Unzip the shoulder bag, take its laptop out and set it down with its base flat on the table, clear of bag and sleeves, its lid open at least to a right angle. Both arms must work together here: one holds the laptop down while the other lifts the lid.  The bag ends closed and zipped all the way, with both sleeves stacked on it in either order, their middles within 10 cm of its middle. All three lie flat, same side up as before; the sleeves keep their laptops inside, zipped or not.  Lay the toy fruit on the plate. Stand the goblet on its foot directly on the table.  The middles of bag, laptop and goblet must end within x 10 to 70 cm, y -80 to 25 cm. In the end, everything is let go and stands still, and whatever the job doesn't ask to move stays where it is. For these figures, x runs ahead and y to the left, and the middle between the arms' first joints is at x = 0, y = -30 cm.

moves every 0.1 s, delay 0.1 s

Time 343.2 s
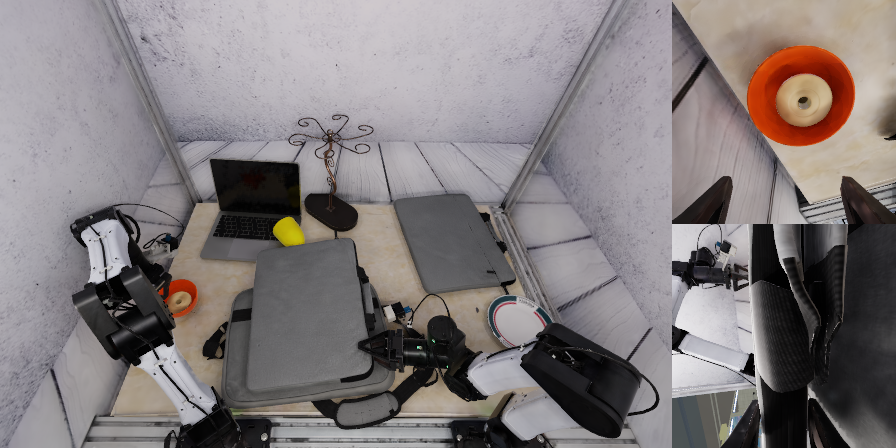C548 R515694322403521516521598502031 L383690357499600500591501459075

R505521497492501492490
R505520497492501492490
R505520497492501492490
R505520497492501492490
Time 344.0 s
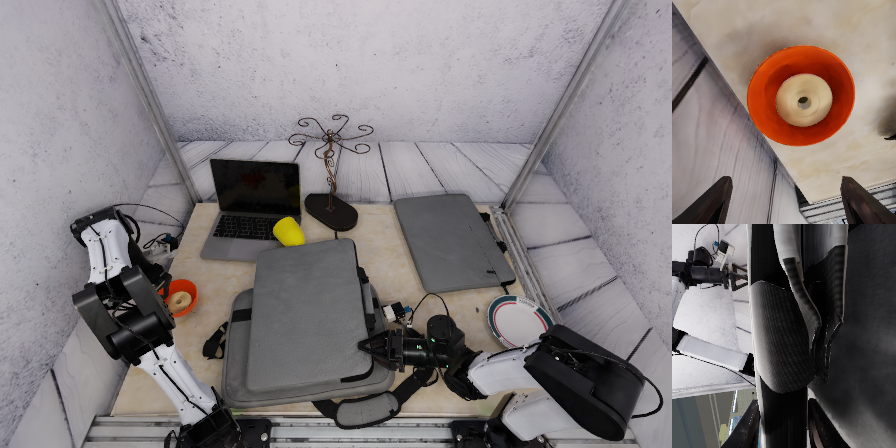C548 R515694322404522516522597502031 L383690357499600500591501459075

R505516497494501494490
R505516497494501494490
R505517497493501494490
R505517497493501494490
R504516497494501494490
R504516496494501494490
R504516496494501494490
R504515498494501495490
R504515498494501495490
R503514498494501495490
R503514497494501495490
R503513498494501495490
R503514498494501495490
R503512498494501494490
R503511498494501492490
R503510498493501491514
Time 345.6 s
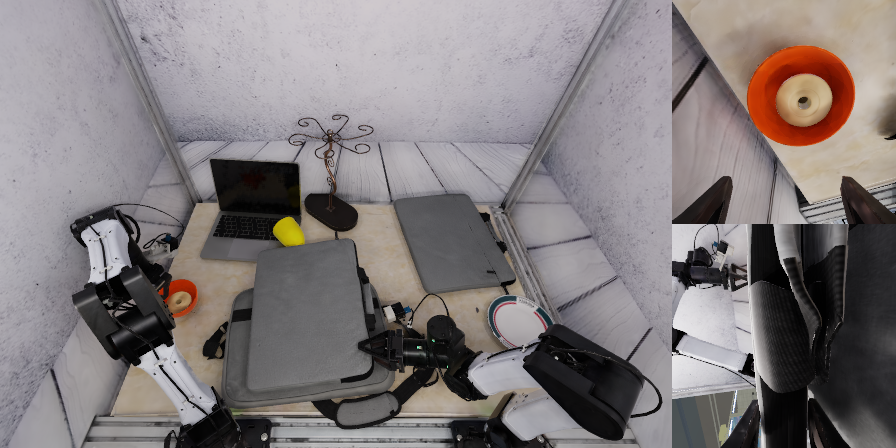C548 R515694322404522516523597501031 L383690357499600500591501459075

R503513497492501489505
R503512497492501489521
R490475500502496502512
R502473498502495503510
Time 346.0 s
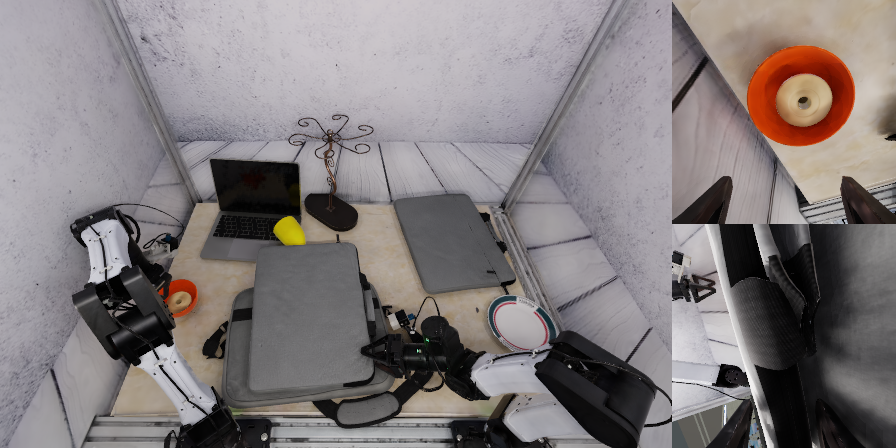C548 R519702322410540517539592490051 L383690357499600500591501459075

R515476496502495503500
R525476492502495503500
R528475491503493504500
R520466490504493505500
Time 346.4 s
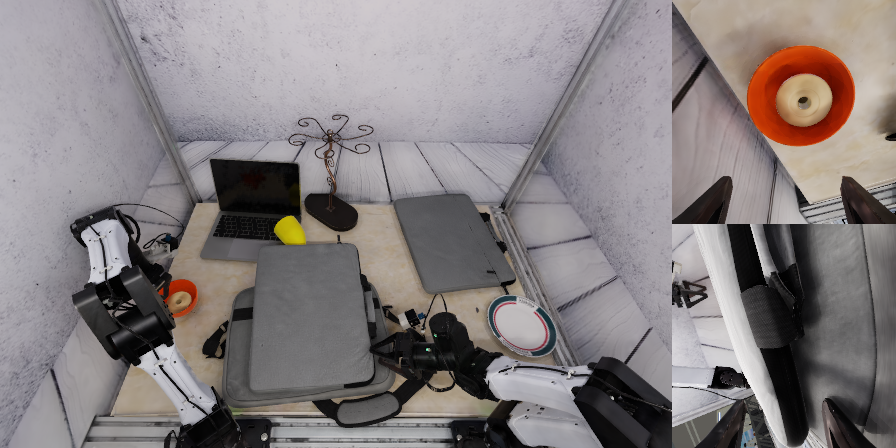C548 R527703321413546519544589487052 L383690357499600500591501459075

R513456491505493506500
R504440493506493506500
R498420499509494508500
R489419507513494513500
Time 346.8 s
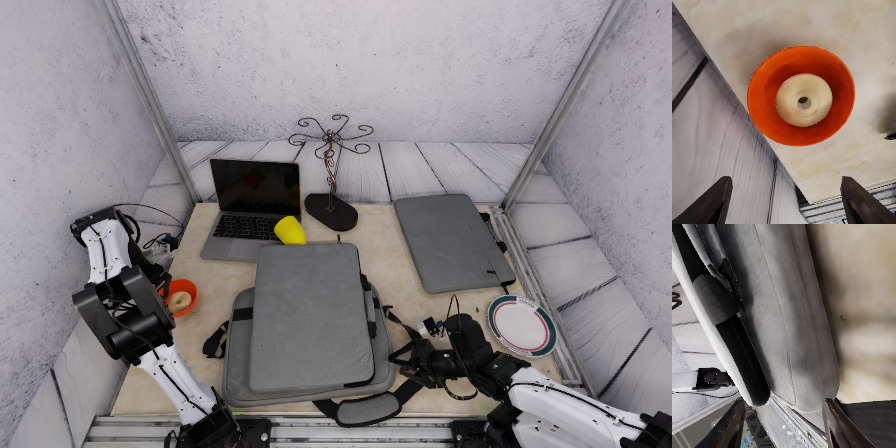C548 R538704316420558516554581476053 L383690357499600500591501459075

R484428510516494516500
R483443511516494517500
R480444514517494518500
R477439518520494520500
